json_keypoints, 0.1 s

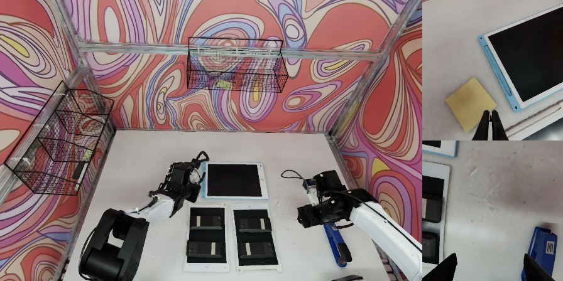R 237 -265 116, 23 3 -97, 16 -99 1, 75. L 394 148 83, 64 -29 -72, -44 -90 -3, 2. Camera -87 114 894, 66 -4 -75, -3 -100 3
{"right": {"points": [209.5, -269.3, 232.6, 229.3, -218.6, 115.6, 244.7, -312.3, 116.1]}, "left": {"points": [317.3, 182.4, 168.9, 388.7, 138.1, 82.5, 398.6, 158.2, 83.3]}}

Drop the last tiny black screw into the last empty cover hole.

{"right": {"points": [209.4, -269.3, 232.7, 229.3, -218.4, 115.7, 244.7, -312.5, 116.2]}, "left": {"points": [273.6, 161.9, 195.0, 313.0, 123.8, 87.7, 324.6, 140.0, 88.1]}}
